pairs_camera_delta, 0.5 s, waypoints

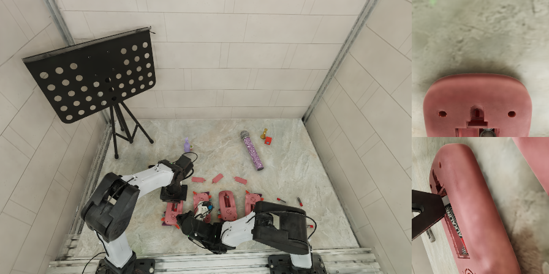R -107 328 851, -64 -8 77, 39 82 41, 0. L -128 270 888, -3 64 77, 100 6 -1, 0. Camera 902, 3 -63 -78

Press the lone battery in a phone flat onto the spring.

R: position x=+3 y=+4 z=+4 rotation rx=-0.5 ry=+1.2 rz=-1.0 | L: position x=+0 y=-2 z=-2 rotation rx=+0.1 ry=+0.0 rz=+0.1
